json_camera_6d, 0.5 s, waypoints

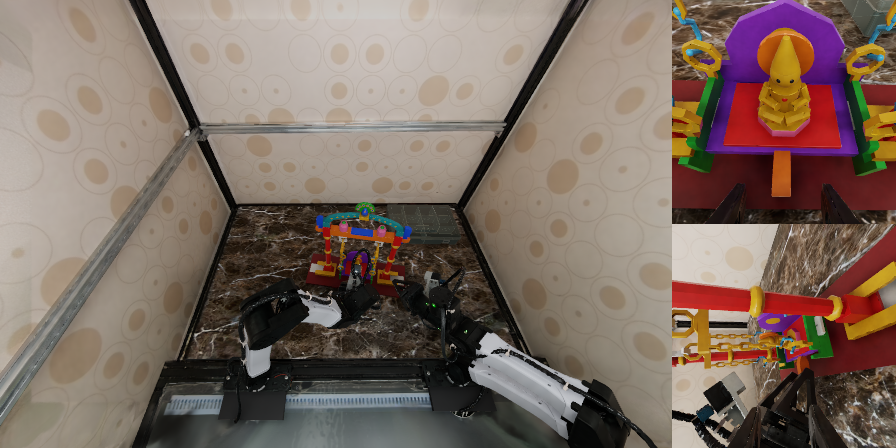R 204 204 805, -51 -35 78, 35 75 56, 29. L 71 224 907, 15 -26 95, 99 11 -12, 46. Camera 897, 0 -65 -76
{"right": {"position": [0.204, 0.204, 0.805], "rotation": [0.782, -0.567, 0.259, 0.354, 0.746, 0.564], "gripper": 0.029}, "left": {"position": [0.071, 0.224, 0.907], "rotation": [0.076, -0.959, -0.274, 0.986, 0.112, -0.120], "gripper": 0.046}}

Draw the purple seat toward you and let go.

{"right": {"position": [0.204, 0.204, 0.805], "rotation": [0.778, -0.570, 0.263, 0.359, 0.748, 0.557], "gripper": 0.030}, "left": {"position": [0.075, 0.219, 0.923], "rotation": [0.082, -0.960, -0.266, 0.985, 0.120, -0.127], "gripper": 0.036}}
